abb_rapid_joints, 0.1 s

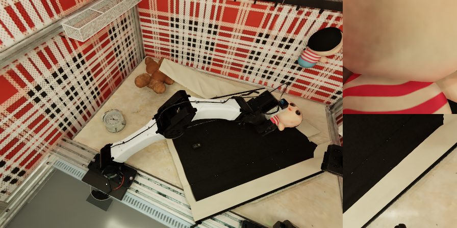R joints -14 60 69 -75 -6 -13, 218 -340 236, 41 0 -91, 1 -100 0, 0. L joints -51 148 129 -22 -2 -1, 428 -222 86, 48 -58 -66, -77 -64 0, 73. Camera -116 -7 700, 55 24 -80, 40 -92 0
T_ROB_R: MoveAbsJ [-14.1,59.8,68.8,-75.3,-5.6,-13.4], vmax, fine, tool0;
T_ROB_R: g_MoveTo 0.0;
T_ROB_L: MoveAbsJ [-51.2,148.1,129.3,-22.2,-1.5,-0.6], vmax, fine, tool0;
T_ROB_L: g_MoveTo 72.6;

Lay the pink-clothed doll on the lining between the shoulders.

T_ROB_L: MoveAbsJ [-51.0,149.0,129.4,-21.8,-1.4,-0.7], vmax, fine, tool0;
T_ROB_L: g_MoveTo 52.3;
